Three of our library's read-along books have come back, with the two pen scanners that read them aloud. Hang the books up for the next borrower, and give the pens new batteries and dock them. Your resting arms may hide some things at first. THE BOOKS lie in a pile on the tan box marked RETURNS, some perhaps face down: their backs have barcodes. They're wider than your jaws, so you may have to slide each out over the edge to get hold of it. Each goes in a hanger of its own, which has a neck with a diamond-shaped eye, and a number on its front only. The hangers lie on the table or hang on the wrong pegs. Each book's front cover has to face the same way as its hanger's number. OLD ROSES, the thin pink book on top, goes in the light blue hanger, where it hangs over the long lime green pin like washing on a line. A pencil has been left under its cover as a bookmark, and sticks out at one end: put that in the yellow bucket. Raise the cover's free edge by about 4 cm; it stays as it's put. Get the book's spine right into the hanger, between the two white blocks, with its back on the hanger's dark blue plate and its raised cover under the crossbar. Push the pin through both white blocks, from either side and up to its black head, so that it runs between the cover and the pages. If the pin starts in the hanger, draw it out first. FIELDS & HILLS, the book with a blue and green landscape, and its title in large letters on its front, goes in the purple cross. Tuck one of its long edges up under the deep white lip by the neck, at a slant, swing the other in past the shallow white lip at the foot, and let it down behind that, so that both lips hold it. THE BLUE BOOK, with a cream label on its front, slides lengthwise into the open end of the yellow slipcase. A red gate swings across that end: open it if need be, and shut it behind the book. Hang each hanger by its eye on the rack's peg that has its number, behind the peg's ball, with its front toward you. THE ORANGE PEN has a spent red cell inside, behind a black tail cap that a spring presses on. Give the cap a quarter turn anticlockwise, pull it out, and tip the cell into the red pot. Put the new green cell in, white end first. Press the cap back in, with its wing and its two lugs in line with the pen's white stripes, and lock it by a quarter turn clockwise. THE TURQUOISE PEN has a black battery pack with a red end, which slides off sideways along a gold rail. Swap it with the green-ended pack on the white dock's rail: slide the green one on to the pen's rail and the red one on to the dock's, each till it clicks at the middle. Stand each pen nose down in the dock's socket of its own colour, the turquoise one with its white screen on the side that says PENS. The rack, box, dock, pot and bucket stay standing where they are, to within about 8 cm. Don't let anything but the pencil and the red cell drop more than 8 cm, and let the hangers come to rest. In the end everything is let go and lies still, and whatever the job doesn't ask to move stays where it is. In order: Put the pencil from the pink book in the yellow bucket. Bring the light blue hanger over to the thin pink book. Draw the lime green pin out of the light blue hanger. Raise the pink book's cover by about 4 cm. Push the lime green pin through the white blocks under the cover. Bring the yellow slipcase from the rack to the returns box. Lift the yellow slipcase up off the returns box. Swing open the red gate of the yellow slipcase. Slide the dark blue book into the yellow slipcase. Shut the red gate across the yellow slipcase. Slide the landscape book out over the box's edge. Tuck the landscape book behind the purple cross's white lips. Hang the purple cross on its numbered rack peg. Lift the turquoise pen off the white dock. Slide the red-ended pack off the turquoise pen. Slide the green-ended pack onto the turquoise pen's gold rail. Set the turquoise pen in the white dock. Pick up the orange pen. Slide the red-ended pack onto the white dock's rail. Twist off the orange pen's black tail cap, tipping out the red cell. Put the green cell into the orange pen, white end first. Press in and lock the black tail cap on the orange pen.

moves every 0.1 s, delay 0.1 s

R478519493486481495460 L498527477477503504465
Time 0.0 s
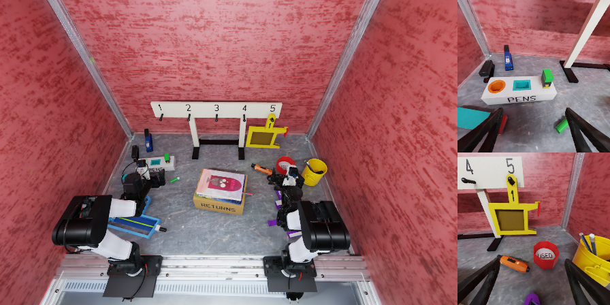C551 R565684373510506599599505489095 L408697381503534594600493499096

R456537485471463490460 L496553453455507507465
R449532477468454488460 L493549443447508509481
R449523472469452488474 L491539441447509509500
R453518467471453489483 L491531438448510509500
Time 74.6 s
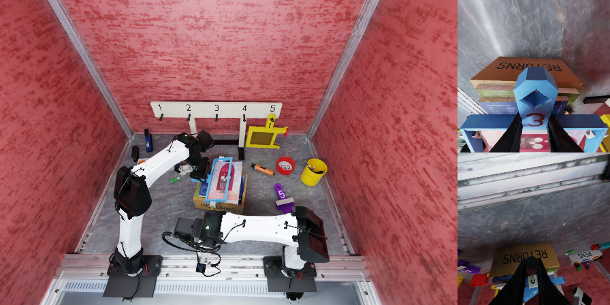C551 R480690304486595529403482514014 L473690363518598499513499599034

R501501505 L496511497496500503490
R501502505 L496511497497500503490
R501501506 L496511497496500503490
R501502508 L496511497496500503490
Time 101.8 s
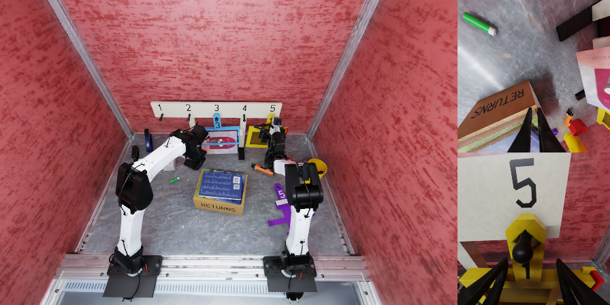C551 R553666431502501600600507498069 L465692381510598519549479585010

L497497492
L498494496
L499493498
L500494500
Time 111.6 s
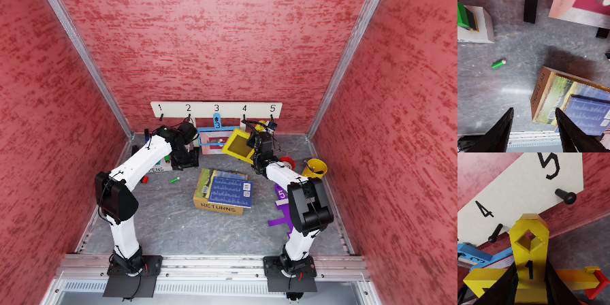C551 R532663413496527596584553488034 L454677370509598516599490506065

R497493470465521532490 L450478498512539509500
R497497456462520528490 L468481499510527506500
R495501446460519524490 L485486502509518504500
R487511434458516518490 L499492502506511502500
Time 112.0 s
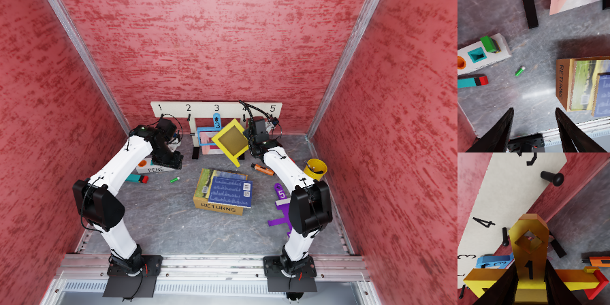C551 R527656407498553584560568458034 L439673369508598520596498474065

R480519425456513514490 L502495501505506501500
R473533421455509508490 L502494501505503500500
R471540419455506503490 L502494501505502500500
R472544420457504500490 L502494501504501500500
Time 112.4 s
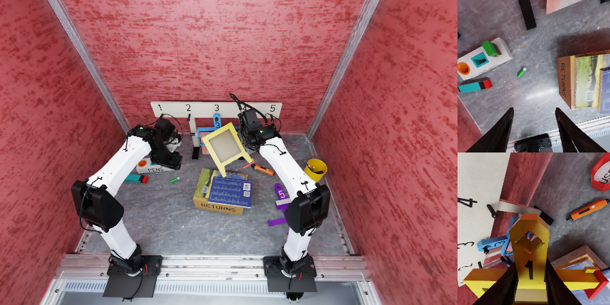C551 R518656389494579561546557432034 L438673369508598520595499468065

R474543421459503498490 L501493501504500500500
R477543423461502497490 L500496501
R478543426463502496490
R482542435467503495490
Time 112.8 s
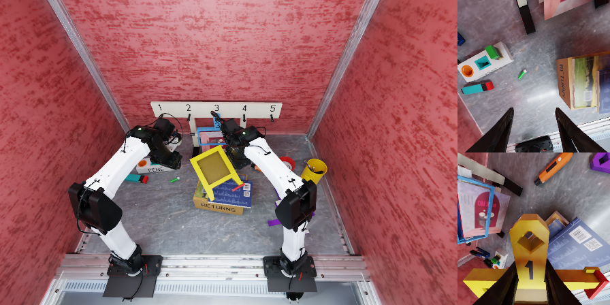C551 R506669368493596528547528416034 L439671370508597524594501466065

R486543442471503494490
R496540461480503494490
R502535478488502494490
R506527490493502496490
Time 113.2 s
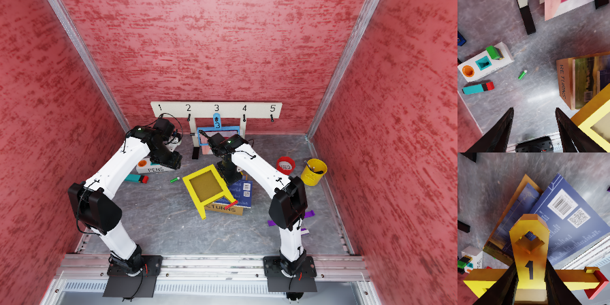C551 R500680353496600506549507413034 L439671370508597524594501467065

R505523495496502497490
R507523494496502497490
R508523493496502496490
R507515494496501496490
